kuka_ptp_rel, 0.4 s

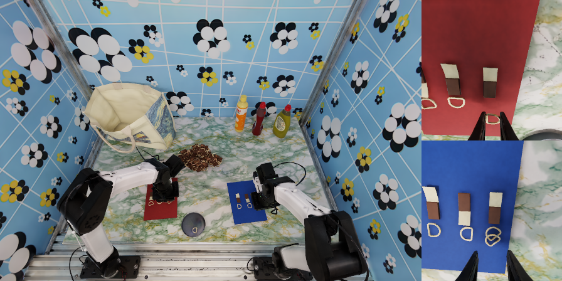R joints 12 77 38 -41 -1 1, 228 -256 43, 17 5 -98, 18 -98 -2, 31. L joints -36 102 63 -49 0 -44, 252 129 34, 1 0 -100, 16 -99 1, 16. Camera -120 -60 886, 63 1 -77, 1 -100 -1

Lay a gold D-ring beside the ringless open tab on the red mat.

R: PTP_REL {A1 -0.10, A2 -0.05, A3 -0.01, A4 -0.03, A5 -0.02, A6 -0.10}
R: GRIP(31.8)
L: PTP_REL {A1 -0.05, A2 0.12, A3 0.17, A4 -0.10, A5 0.00, A6 -0.08}
L: GRIP(11.2)
